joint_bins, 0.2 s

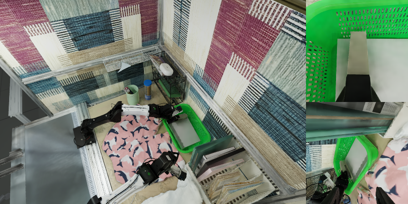R joints 11 86 72 -22 -1 79, 441 -215 233, 79 18 -59, -53 -29 -80, 52. L joints -22 153 144 -34 -11 -9, 644 80 86, 72 -10 -68, -14 -99 -1, 26. Camera 199 -425 1152, 27 54 -80, 90 -44 0

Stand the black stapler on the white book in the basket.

128 128 128 128 128 128 144 128 128 127 128 128 128 0
